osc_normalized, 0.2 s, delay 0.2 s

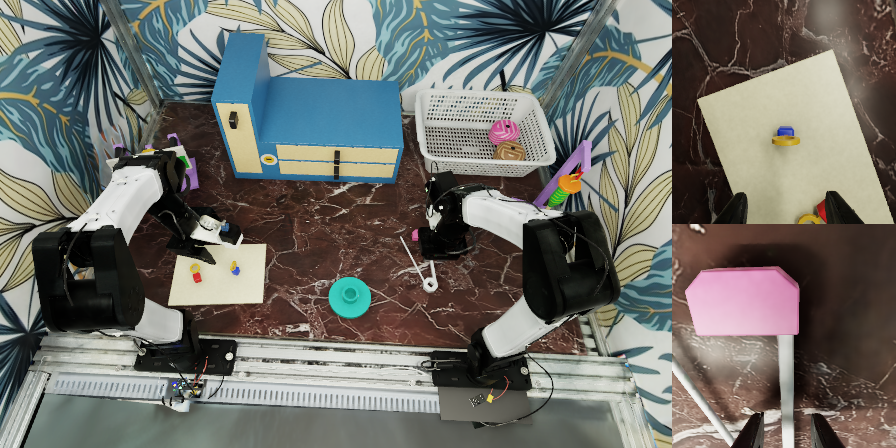R 249 -224 22, 2 4 -100, 8 -100 -4, 26. L 199 264 101, -9 -39 -92, -97 25 0, 43. Camera -173 6 848, 52 0 -86, 4 -100 2

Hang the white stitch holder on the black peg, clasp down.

[0.001, 0.000, 0.003, 0.001, -0.003, 0.000, 0.44, 0.000, 0.000, 0.000, 0.000, 0.000, 0.000, 0.03]
